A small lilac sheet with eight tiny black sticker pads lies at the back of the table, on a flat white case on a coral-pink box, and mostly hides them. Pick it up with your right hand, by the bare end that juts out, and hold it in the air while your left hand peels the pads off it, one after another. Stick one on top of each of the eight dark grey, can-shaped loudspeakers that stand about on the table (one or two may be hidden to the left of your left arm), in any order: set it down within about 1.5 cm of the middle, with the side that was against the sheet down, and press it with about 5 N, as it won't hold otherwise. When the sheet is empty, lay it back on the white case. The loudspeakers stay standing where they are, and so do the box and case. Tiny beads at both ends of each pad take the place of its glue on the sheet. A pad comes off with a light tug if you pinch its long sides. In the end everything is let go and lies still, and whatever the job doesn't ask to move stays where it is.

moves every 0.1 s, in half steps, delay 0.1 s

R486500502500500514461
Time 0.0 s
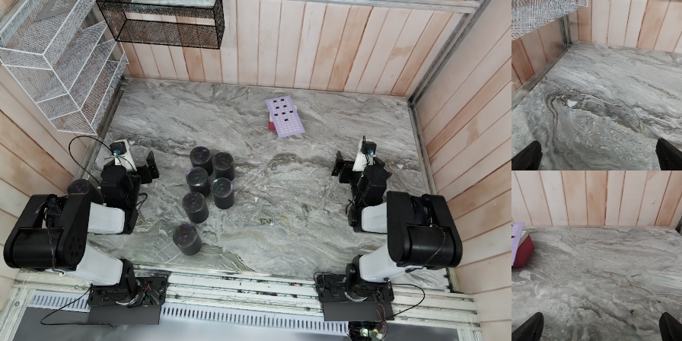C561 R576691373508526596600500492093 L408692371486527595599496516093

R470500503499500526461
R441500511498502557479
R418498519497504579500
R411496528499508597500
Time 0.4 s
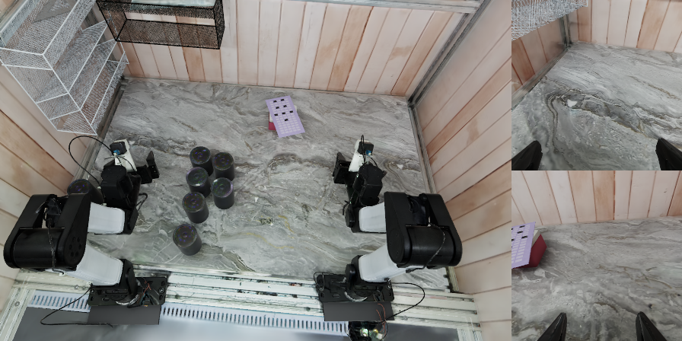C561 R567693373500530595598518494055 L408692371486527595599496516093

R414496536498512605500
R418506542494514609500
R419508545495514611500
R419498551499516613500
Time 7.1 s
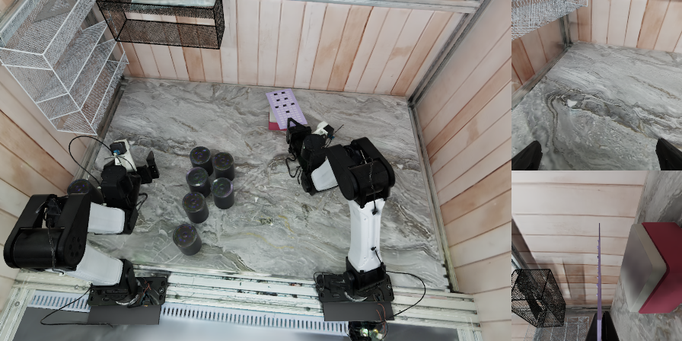C561 R528689405473506596502600495001 L408692370486527595599496516093

hold
hold
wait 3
R498492478500490500500 L504478500492502501491
R499484456500482500500 L508456497484506500491
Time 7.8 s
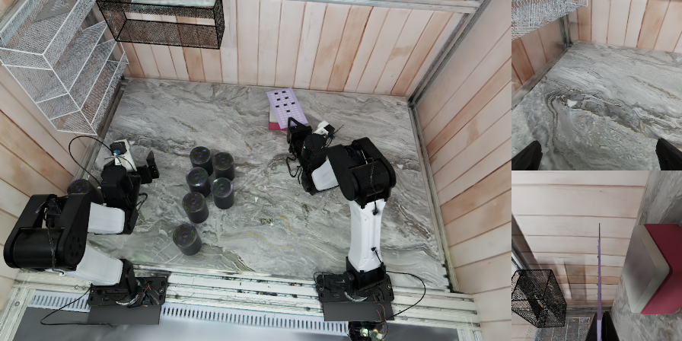C561 R528690405473506596502600494001 L408693370486529595599496516090

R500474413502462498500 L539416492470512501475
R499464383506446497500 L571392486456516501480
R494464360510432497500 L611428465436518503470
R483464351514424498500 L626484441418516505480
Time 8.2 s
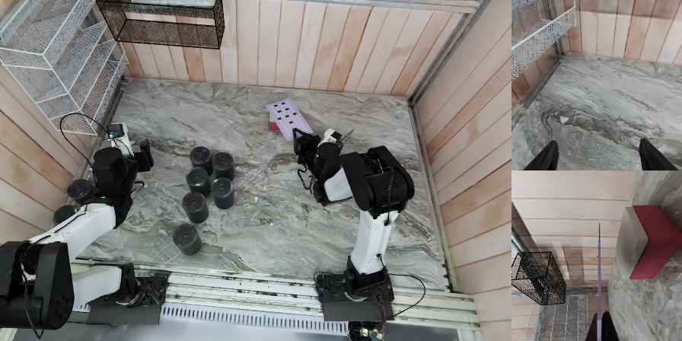C561 R533688388456510589504599490001 L419669373495533594600496506057

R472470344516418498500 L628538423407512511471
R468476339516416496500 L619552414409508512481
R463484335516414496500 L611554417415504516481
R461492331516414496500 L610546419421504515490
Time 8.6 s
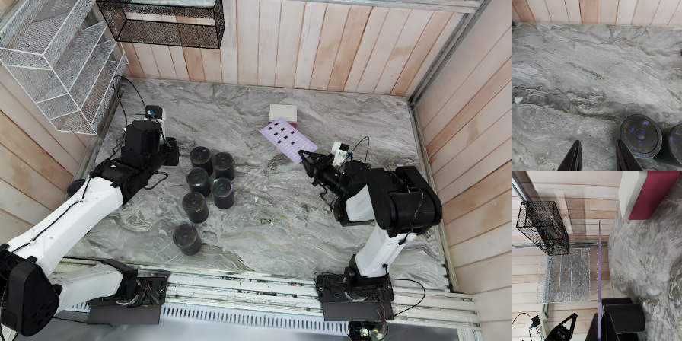C561 R533685365428508569505600495000 L446670365507567574600498492024

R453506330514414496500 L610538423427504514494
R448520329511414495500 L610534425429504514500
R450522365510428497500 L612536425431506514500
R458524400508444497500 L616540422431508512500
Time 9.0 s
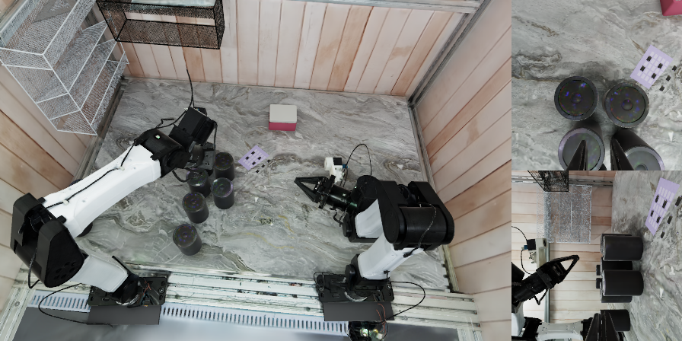C561 R528686344409506542507600502000 L466674359508585552599499485019

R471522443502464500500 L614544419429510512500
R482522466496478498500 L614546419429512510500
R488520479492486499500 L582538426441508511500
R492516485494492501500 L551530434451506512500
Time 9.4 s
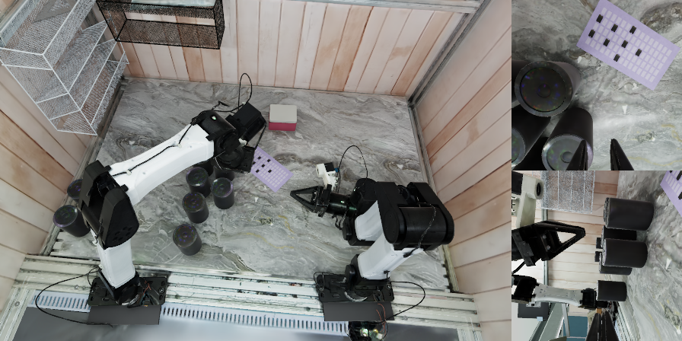C561 R525686336404505528507599508000 L490681353510597524597496477019

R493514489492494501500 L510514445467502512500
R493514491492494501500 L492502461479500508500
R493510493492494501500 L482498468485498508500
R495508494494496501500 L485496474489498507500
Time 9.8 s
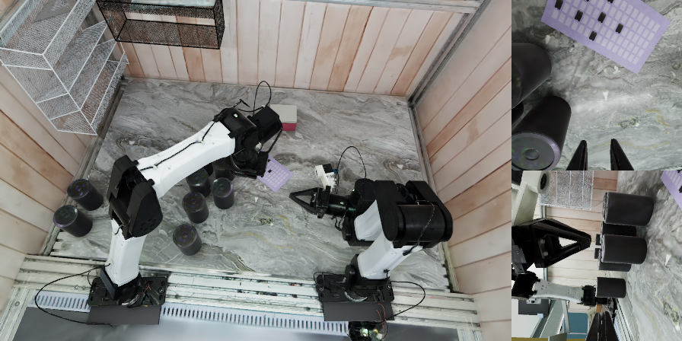C561 R524687335403505525507599507000 L496684348509599510597494476019

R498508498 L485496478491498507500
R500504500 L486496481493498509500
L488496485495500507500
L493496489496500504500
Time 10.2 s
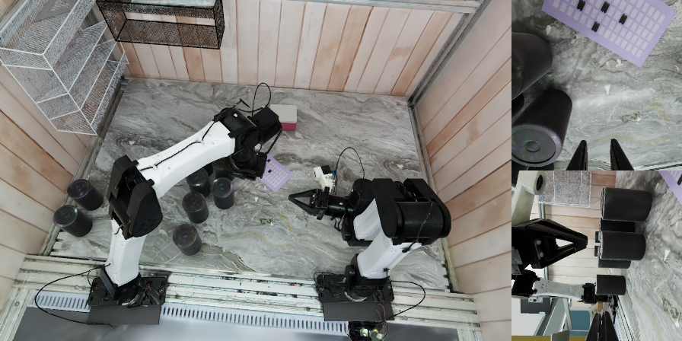C561 R524688334403505524506600505000 L494683346507599507597495477019

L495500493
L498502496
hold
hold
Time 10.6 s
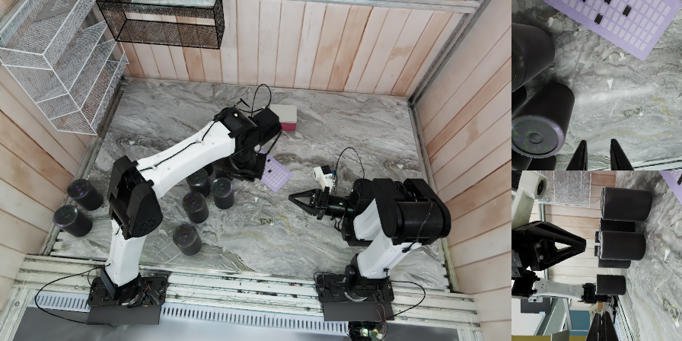C561 R524688334403505524506600505000 L494683345505600506597496477019

hold
R494500515509500489540 L470500503
R487500528518498478540 L440500503
R474504553537494454540 L409500500
R466522572547494434540 L394484504504500496500
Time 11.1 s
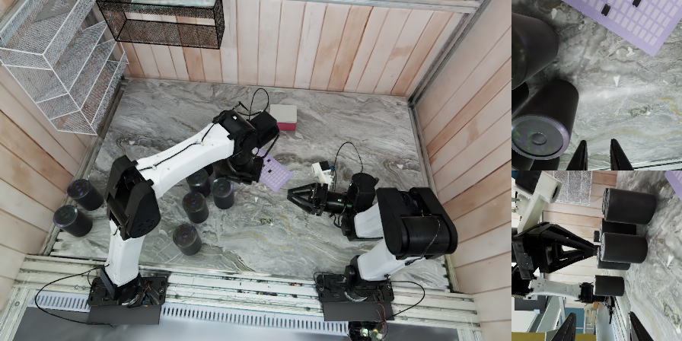C561 R522685337403508522511598514043 L489686344502600503597498477019

R463548579547496420540 L396472510509502491500
R464566577550496408528 L400474507509506491500
R472574574553496403512 L424484505507508493500
R481580577557496401500 L444490504506508495500
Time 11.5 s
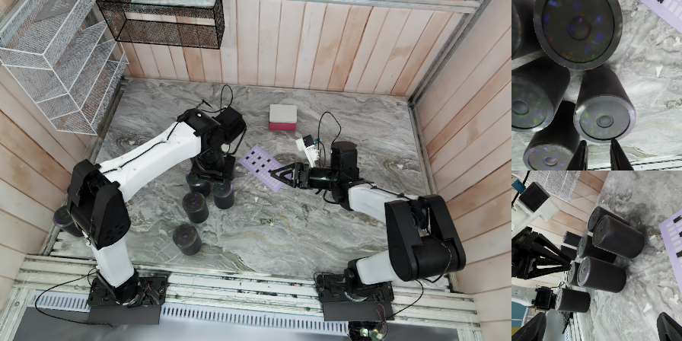C561 R512685352410535525543578545092 L470684344503600504598498480019

R487584580559496403500 L472494503506508495500
R492578585565496402500 L486496502504506496500
R498582585570494404500 L494492499503506494500
R502582584572494405500 L496492498505504493500
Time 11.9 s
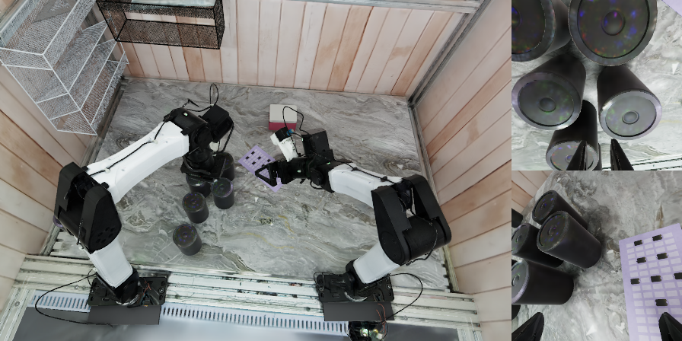C561 R507695361427560532564543564092 L467684345503600504598498478019

R512570569562496423500 L496492498506504495500
R517548558552498440500 L494490499506502495500
R518528550540502465500 L496490502
R513526543530502480500 L498494502
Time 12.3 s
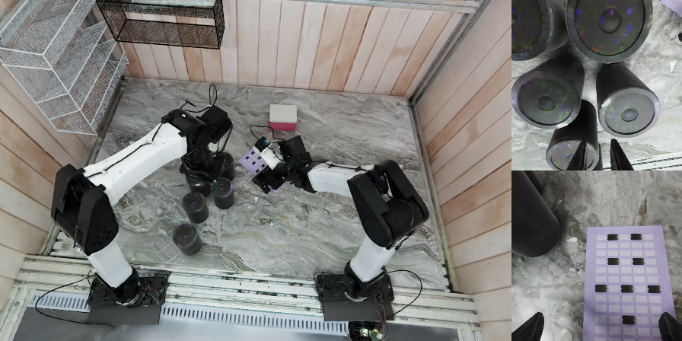C561 R507708367452575545568499574092 L467683344505600506597496476019

R508520531521502492500
R506514519513502494500
R504502514510502497500
R502496514510502499500
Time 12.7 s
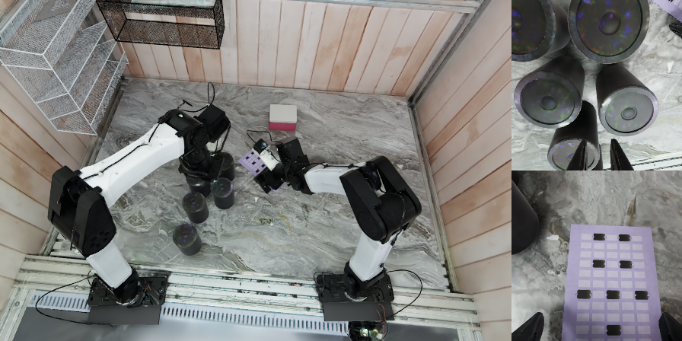C561 R508711369454574549568493573092 L467683344506600506597496476019

R501498512508502499500
R501498512508502499500
R501502508
R502504504
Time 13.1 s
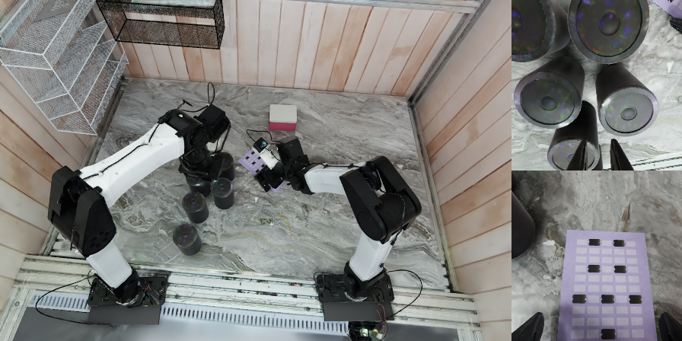C561 R508710371455572552568490572092 L467683344506600506597496476019

R502506500
R502504498
hold
hold
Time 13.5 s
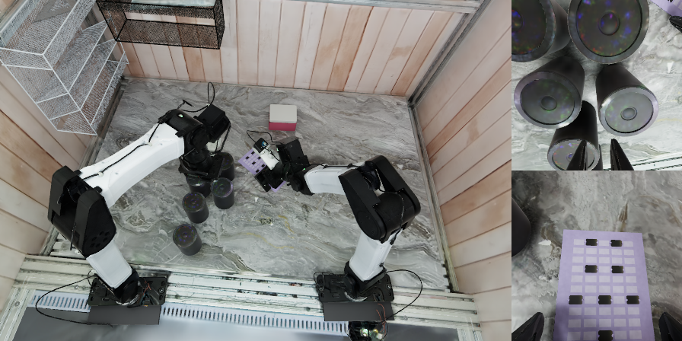C561 R508710371455572553568490572092 L467683344506600506597496476019

hold
R496508498502498502500
R494516499506498503500
R494522501504498504500
R496518502
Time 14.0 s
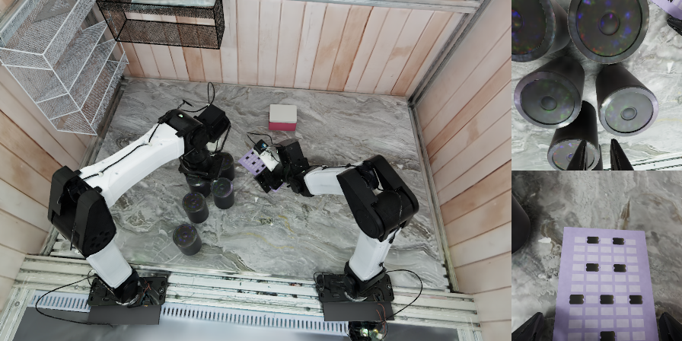C561 R508712371454571554568489572092 L467683344506600506597496476019

R501512506
R506512503
R510514501
R512514501
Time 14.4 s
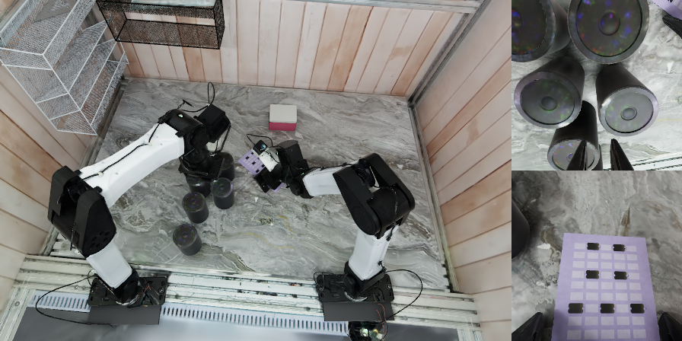C561 R507712372453568555568488573092 L467683344506600506597496476019

R512514501
R514514502
R517514504
R517514506
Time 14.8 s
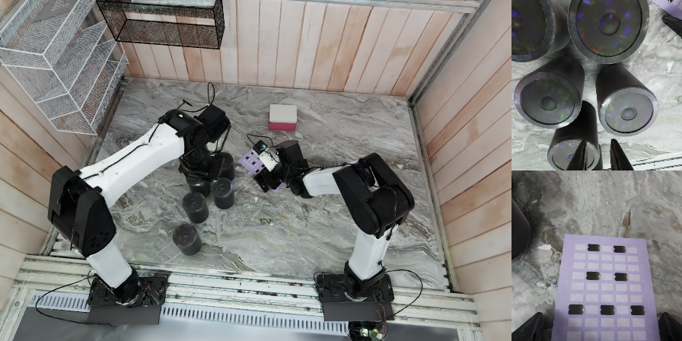C561 R507712372451568555567489573092 L467683344506600506597496476019

R517514506496502496500
R517512504496502496500
R517512504495502494500
R517512504495502494500
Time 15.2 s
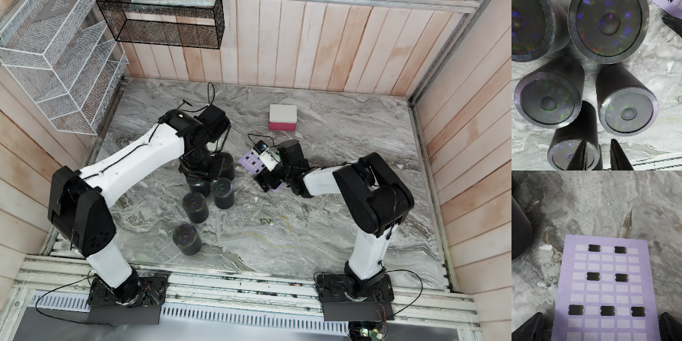C561 R506712372450568555567489574092 L467683344506600506597496476019

R517512504495504494500
R514512502495504494500
R514512502495504494500
R512512501495504494500
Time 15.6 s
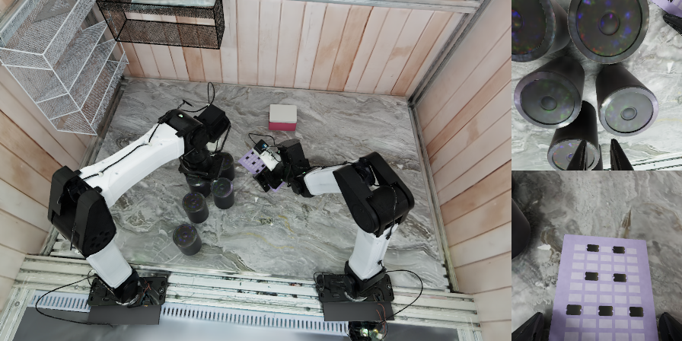C561 R507712373450568554566489574093 L467683344506600506597496476019

R512512499496502496500
R510510497
R509510495
R507510495
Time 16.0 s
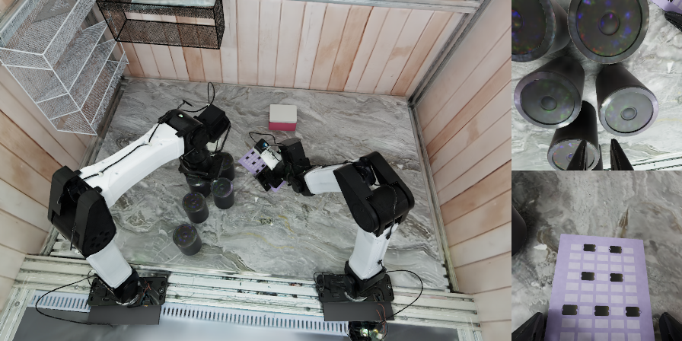C561 R507712373451568554567489574093 L467683344506600506597496476019

R507510495
R507510495
R506510495
R506510495
R506510495
R506510495
R506510495
R506510495
R506508495
R506508495
R506512497492502501500
R508514497489502505500
R508516499483500512500
R508520499479500514500
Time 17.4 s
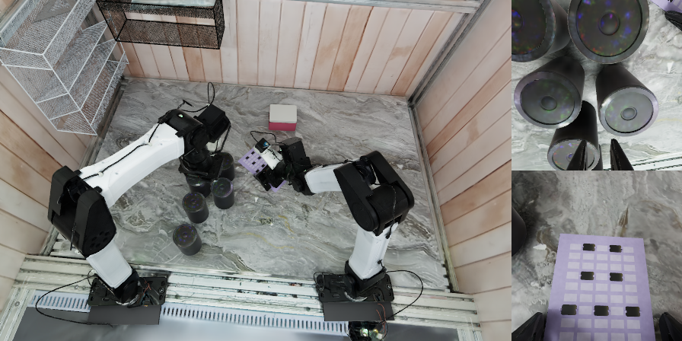C561 R508713373448568552567494574093 L467683344506600506597496476019

R506516499483500510500
R504512496489500505500
R503510494494500501500
R499510494
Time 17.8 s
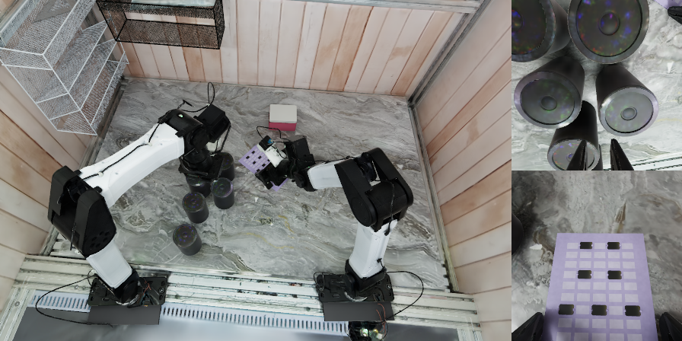C561 R509714374445568549567500574093 L467683344506600506597496476019

R499510494494500501488
R499510494494502501488
R499510492494502501490
R499510492494500501491
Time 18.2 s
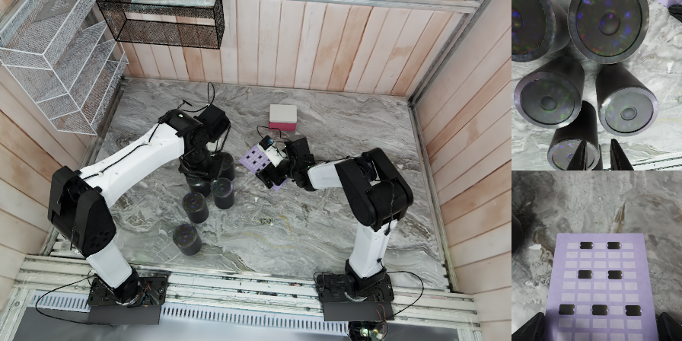C561 R509714374445568549567500574090 L467683344506600506597496476019

R499510492494500501491
R499504490498502496490
R500498486499506494490
R501486488497506494490
R501476488497506494490
R501464488498504496490
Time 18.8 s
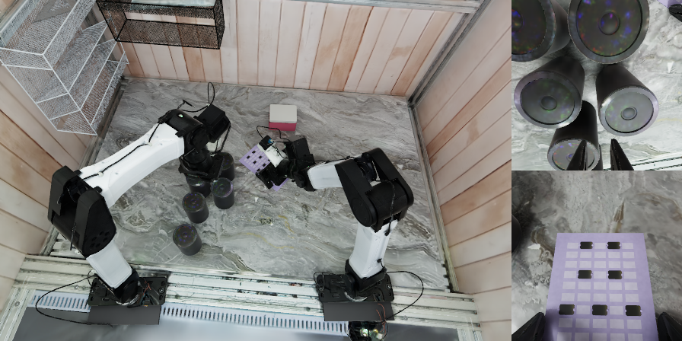C561 R510714374448570549569500573090 L467683344506600506597496476019

R495450489
R487452491
R479454496504496504490
R474456501507494507490
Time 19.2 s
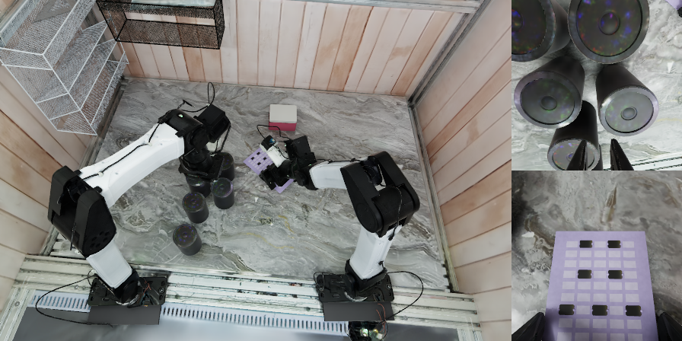C561 R512713372453574548571500571090 L467683344506600506597496476019

R474456501509494509490
R474458501509494509490
R472458501509494509490
R474458505509494509490
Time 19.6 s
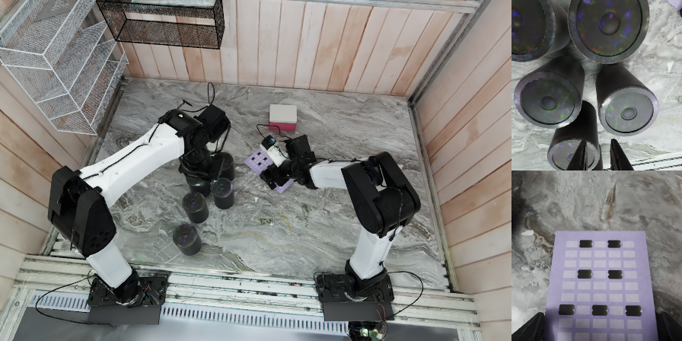C561 R513713372454575547571499570090 L467683344506600506597496476019

R475460509511494511490
R475462511511494511490
R475464513511496511490
R478468515511496511490
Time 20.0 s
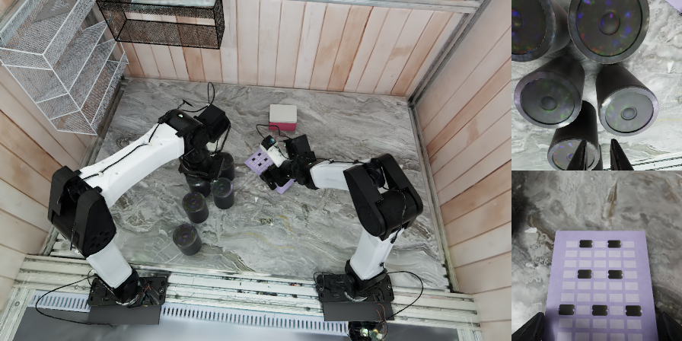C561 R512711371454575547571499571090 L467683344506600506597496476019

R481474514511496509490
R487480514509498509490
R491486511507500505490
R495490509
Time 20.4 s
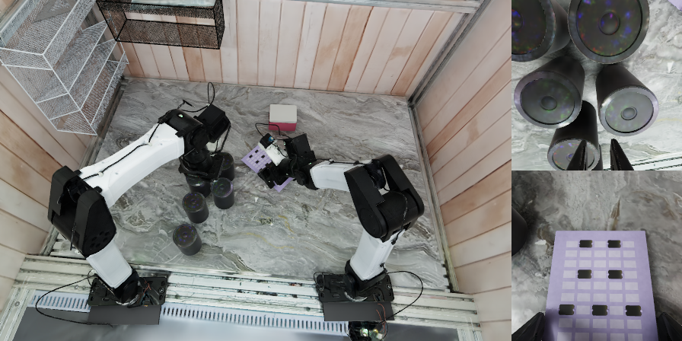C561 R510709373450572549569499572090 L467683344506600506597496476019

R498496504
hold
hold
hold
